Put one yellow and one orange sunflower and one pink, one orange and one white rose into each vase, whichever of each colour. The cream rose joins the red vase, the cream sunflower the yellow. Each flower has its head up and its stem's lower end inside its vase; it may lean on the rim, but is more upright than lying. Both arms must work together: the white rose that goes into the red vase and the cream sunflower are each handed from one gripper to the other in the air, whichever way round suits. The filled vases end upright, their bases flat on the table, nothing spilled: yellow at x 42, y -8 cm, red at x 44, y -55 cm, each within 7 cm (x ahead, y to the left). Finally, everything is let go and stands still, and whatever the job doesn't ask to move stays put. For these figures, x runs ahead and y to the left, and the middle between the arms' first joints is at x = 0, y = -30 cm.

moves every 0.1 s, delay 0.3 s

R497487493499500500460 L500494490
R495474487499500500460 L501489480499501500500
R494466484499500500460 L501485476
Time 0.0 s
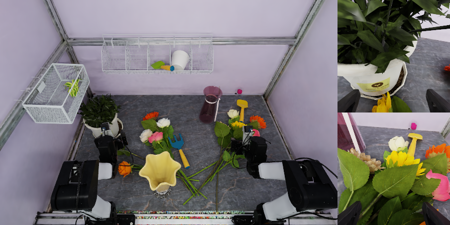C550 R592708376501547588600496501090 L429698377480532593597496523089

R487464478497500501472 L502475470495508501460
R482468473492501501481 L503473465488513502460
R477468467489501501495 L507473465483519504460
R477468464487503501500 L514477472479524504472
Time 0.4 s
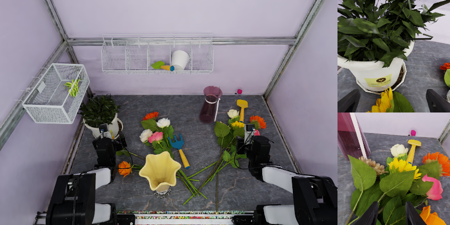C550 R590699372500545589600496502034 L429693372480530593597495522079

R479473460484504501500 L518488476475527504482
R480478457481505500500 L520494473473528503500
R482478456479506499500 L522489469475529503500
R484477456479507499500 L523482466478530503500
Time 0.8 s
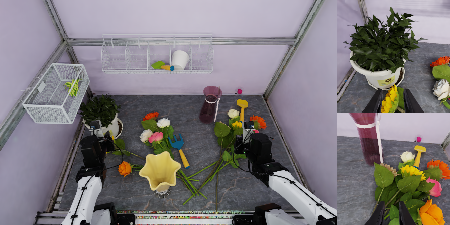C550 R580684365495548588600498507023 L427677364490535593599501510025

R487475455478508498500 L524478463479530503500
R489475455477508497500 L524479460479530502500
R490475455476508496500 L524478458479529502500
R492474454477508495500 L523476456479529501500
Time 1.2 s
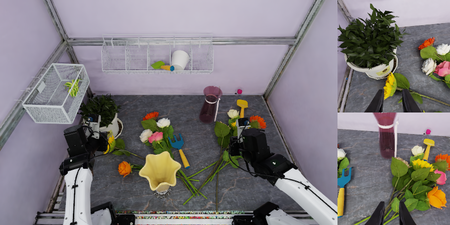C550 R568672354492560580600502509023 L429668358508554584599506487023

R494474453477509495500 L523475455479528501500
R495473452477509494500 L523475455479528500500
R504485465483509493500 L522486463484521499500
R514497477489508493500 L519496471489514497500
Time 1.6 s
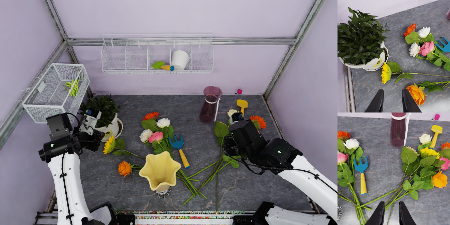C550 R557659342491574566600504509023 L431658350523569569592507463023

R520507486494507493500 L516504478493508496500
R516504492497505495500 L511501487496505496500
R512501496499504496500 L508498492499504496500
R510500498500503496500 L507497495500503497500
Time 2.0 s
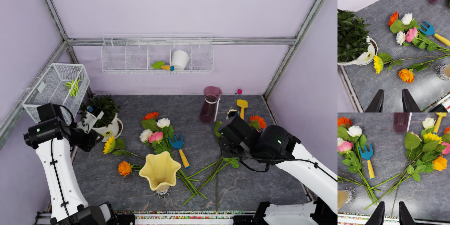C550 R554653333495584554600504504023 L434653343532578554584503446023

R507499499501502497500 L505496497500502497500
R505498500 L504496499
R502498500 L502497500
R500498500
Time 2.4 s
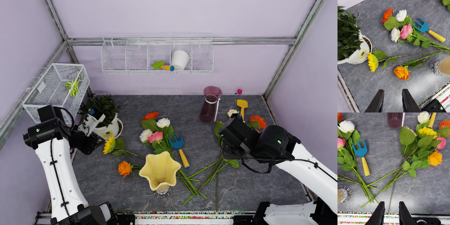C550 R556654332499585552600500501023 L436653340535579550582499443023

R499498500
R499498500
R499498500
R499498500
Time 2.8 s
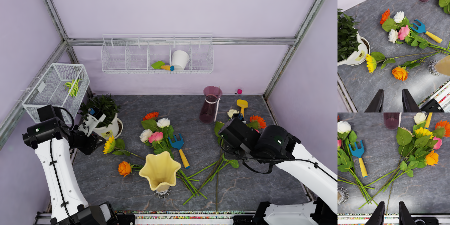C550 R558654332501585553600499500023 L437652340537578550582498443023

R499498500
R499498500
hold
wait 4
R489510498504497502500 L505510506498493500500
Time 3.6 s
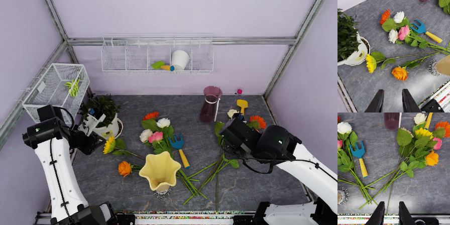C550 R558654332501585553600499500023 L437652340537578550582498443023

R479519495509494504500 L512520511495486500500
R472529496513492506500 L516531514491481500500
R470531501516493509500 L513533516490476500500
R468529506518494511500 L506533521490472501500
R466526507520493513500 L504534522491470501500
R464524505520493514540 L505533523492470502500
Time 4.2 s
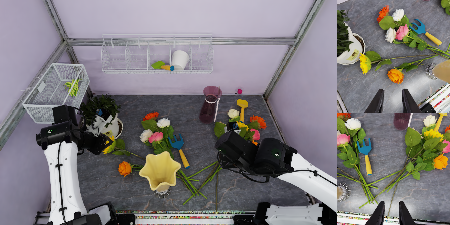C550 R552660328493581559599501510023 L443658341535581547585493448023

R464522503521492514540 L506533523492470502500
R463519500520492513540 L508532523492470502500
R464518497520492512528 L509532523492470502500
R464515493520493512518 L511531521493470503500
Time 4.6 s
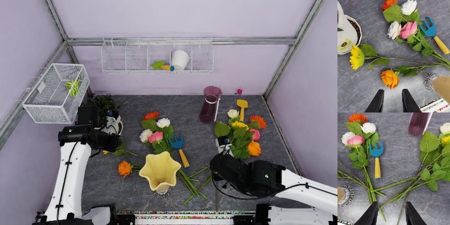C550 R544672327480569569597507521051 L448669346525586544594488468023

R466515490520493511505 L513531520493470503500
R467512488519495511500 L515530518494470503500
R468513487518496510500 L515529517494470504500
R469511484517496509500 L517527516495470504500
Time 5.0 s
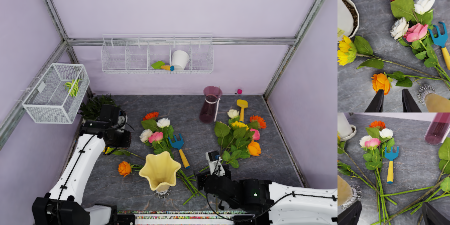C550 R534682323466555576593509535089 L455678351516591538599486491023

R471511483516497509500 L518524516496470504500
R471509482515498509500 L520519517497470504500
R472509481514499508500 L522517517498470504500
R473509481514500508500 L523517515497471505500
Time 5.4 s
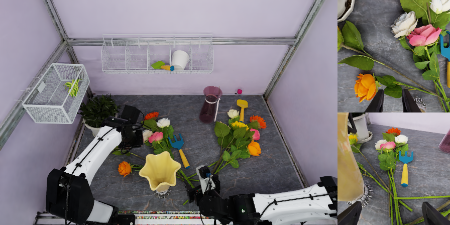C550 R523689317456540580589506546089 L463689355506595530598489516023

R474509481514501508500 L522519511496471505500
R485504490510502507500 L511513505498478506500
R486502492508503507500 L508512502498480506500
R486500493507504507500 L507511500498481506500
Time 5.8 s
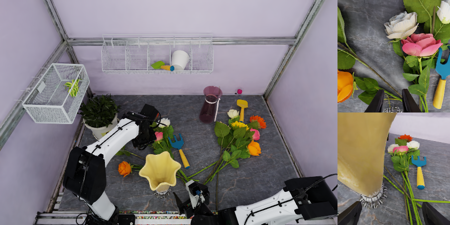C550 R513694309450527582586501552089 L474695360498597524591492540023

R483507491507503504500 L510512502497482506500
R488504494505503503500 L504511499498487507500
R491502498504504504500 L500510497498489507500
R493503500504504504500 L498508496498490507500
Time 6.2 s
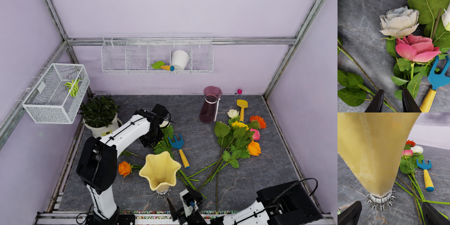C550 R507697305450518584586499551089 L480699363494598520583493556023

R493508499504504502500 L500508498498491507500
R495509499504504501500 L500509497498493508500
R495506499503504502500 L499509496499493508500
R495506500503503502500 L498508495499494508500
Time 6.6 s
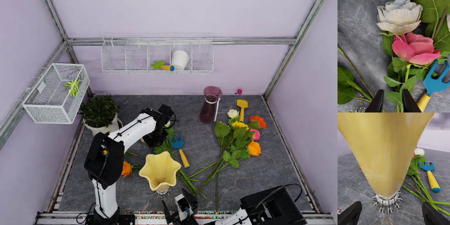C550 R503699304451513586587499549089 L484701363492598517576495565023

R496508500503503501500 L498508496499494507500
R497508500503503500500 L497507497499495507500
R498506500 L495506496499496507500
R500504501 L494504495499498507500
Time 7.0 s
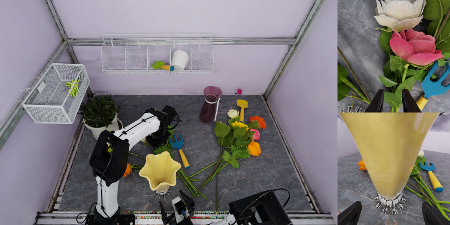C550 R500700303454510588588499547089 L486704363491598515572496569023

R502505501 L493503495499499507500
R503506501 L493503495499499507500
R502507501 L493503495499500507500
R502507501 L493503495499500507500
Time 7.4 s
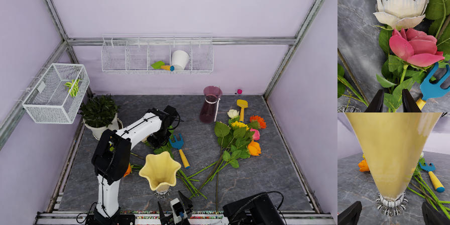C550 R499700303455508589589500545089 L487705364490599514570497572023

R502506501 L494503496500500507500
R502503501 L495501498500500505500
R502502501 L496500499500500503500
R502502501 L497500500
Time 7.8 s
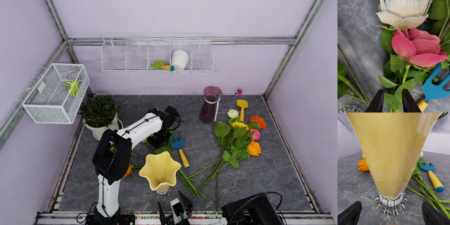C550 R499701303456508589589499545089 L486705363487598513570499572023

R502502501
R502502501
R502502501
hold
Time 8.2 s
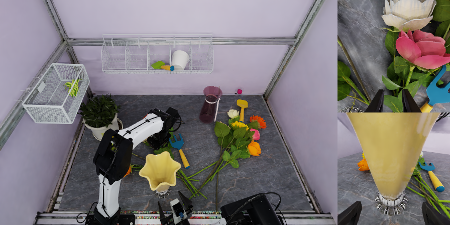C550 R499702303456508589589499545089 L485705362483598513570502572023

hold
hold
hold
L503504502500504499500
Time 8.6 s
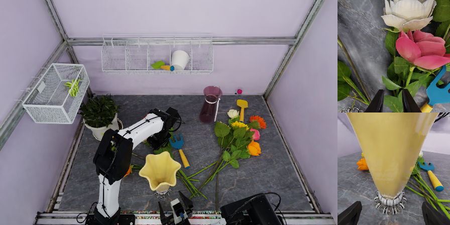C550 R500702303456508589589498545089 L485705362483598513570502572023

L505508504500508500500
L506512506500512499500
L507515506500515499500
L505512504500512499500
L503509501500508500500
R492504509501504501500 L502507499499505500500
R484508517502508501500 L501506498499503500500
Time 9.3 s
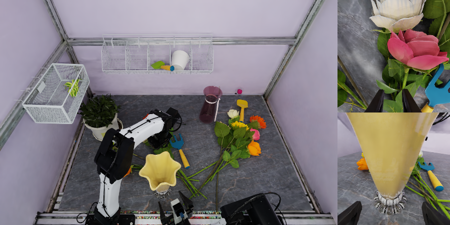C550 R500702303456508589589498545089 L486707364485598516576501565023

R484506515502507502500 L500506497
R484500518501507503500 L500516497
R487496517501507504500 L500523497
R485497518501507504500 L501525498
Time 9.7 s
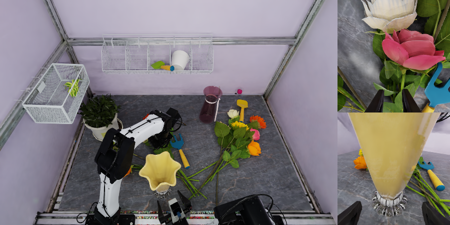C550 R498705306459507591591496541089 L487708365486598517578501562023

R489498514501506503500 L502517501
R492498511501504502500 L503513503
R493496509501503502500 L504511503
R493496509501503502500 L502512501
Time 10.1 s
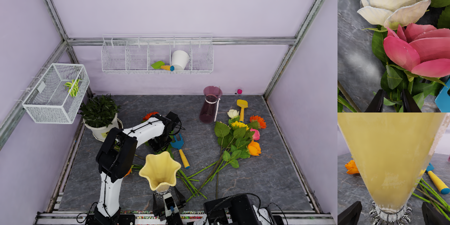C550 R494707311466505594594497534089 L486714364484598515579503561023

R493497510500503502500 L501513500
R493497509500503502500 L501512499
R493497508500503502500 L502511500
R494499508 L502511500
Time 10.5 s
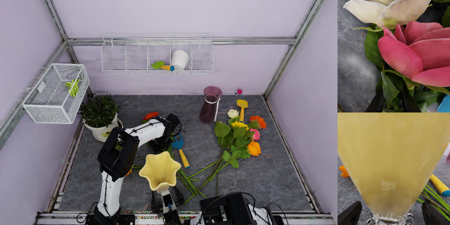C550 R493707314469504595595497531089 L486718364485598516579502561023

R495499507 L502509500
R495498505 L501506500
R495498503 L501504499
R495498503 L501504499
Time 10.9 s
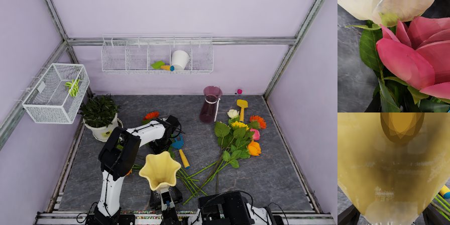C550 R492707316472504596596498528089 L486721364485598516579502561023

R495498503 L501504499
R495498503 L501504499
R496498503 L501504499
R497499502 L501504499
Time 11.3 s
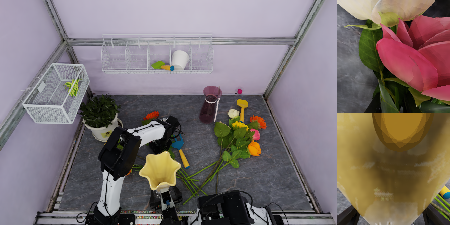C550 R492707317472504596596498528089 L486721364485598516579502561023

R498499500 L501504499
R498499500 L501504499
R498499500 L501504499
R498499500 L501504499
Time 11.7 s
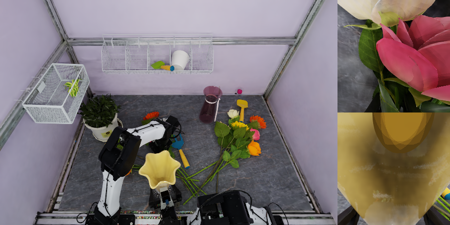C550 R491706317473503596596498527089 L486721364485598516579502561023

L501504499
L501504499
R500500500500501500460 L501504499499500499478
R500500500500501500460 L501504499499501499478
R500500500500501500460 L500503497499500500493
R499500499500500500460 L499504496
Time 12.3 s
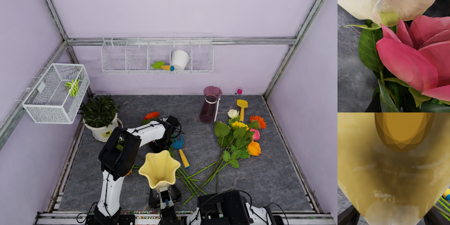C550 R491706317472503596596499528080 L487721365486598516579501561015

R500500499500500500460 L499503496
R499500499500500500460 L499503496
L499503496
L499503496
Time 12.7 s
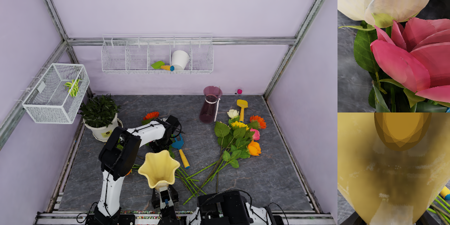C550 R491706318473503596596498527064 L487721365486598517579500561004

L499503496
L499503496
L499503496
L499503496
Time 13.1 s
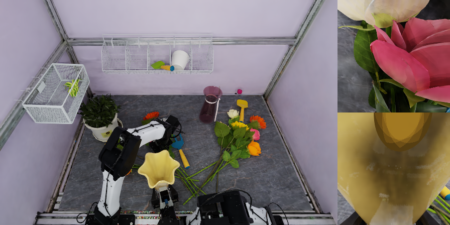C550 R491706318473503596596498527064 L487721365486598517579500561004

L499503496
L499503496
L485492495500497502497
L471481493502494503497
L462462502505493506497
L456443515509494509497
L467425527515496510497
L481436524514499508497
L487432521516500509497
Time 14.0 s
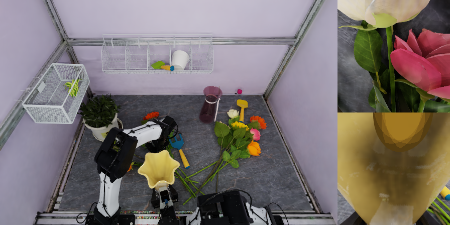C550 R491706318473503596596498527064 L481718363483597516577503564004

L493432513519501511497
L499424512524503512497
L504418509529504510497
L503415509531504509497
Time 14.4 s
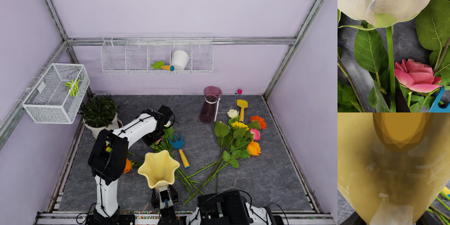C550 R491706318474503596596498527064 L475703371475593526575501566004

L495416509532503508497
L490417509532503508497
L485416508533504508497
L481416506533505508497
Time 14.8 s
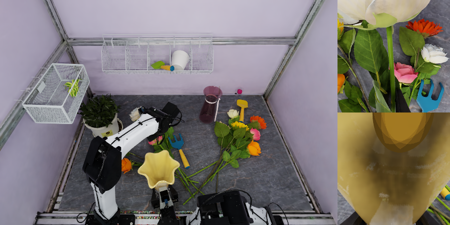C550 R491706318473503596596498527064 L478686372470583547580495560004

L475415504533505508497
L473413504533506508497
L469409503533506507497
L477429504526504505497
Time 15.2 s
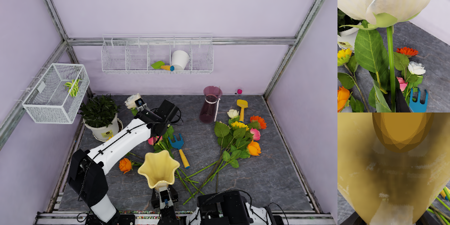C550 R491706318474503596596498527064 L475667373469565569585486551004

L473427503526503505497
L471425500526504506497
L464416496528506506497
L473426496524505503497
